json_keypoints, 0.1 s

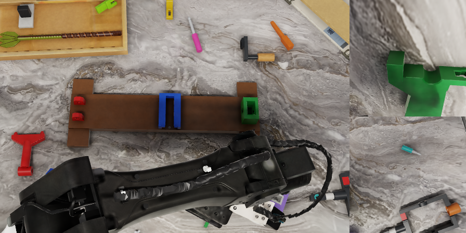R 212 -359 226, 48 -13 -87, -26 -97 0, 94. L 167 -82 43, 16 19 -97, -89 46 -6, 57. Camera -4 -6 834, 36 -2 -93, 1 -100 3
{"right": {"points": [154.3, -342.9, 330.2, 226.9, -303.6, 226.1, 197.4, -413.8, 226.4]}, "left": {"points": [147.8, -104.7, 159.8, 132.5, -64.5, 41.3, 201.2, -99.8, 45.7]}}

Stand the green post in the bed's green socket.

{"left": {"points": [146.9, -99.4, 161.3, 129.1, -54.8, 44.8, 196.6, -91.2, 45.8]}}
